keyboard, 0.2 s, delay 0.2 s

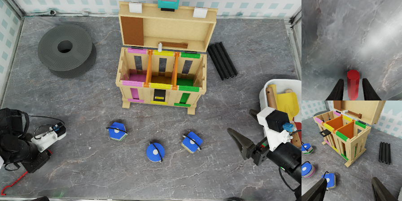R 230 523 122, -54 41 73, 80 -1 60, 73. L -353 704 60, -1 100 1, 70 1 -72, 29. Camera 729, -1 94 33, 100 1 0

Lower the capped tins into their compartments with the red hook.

L> x1
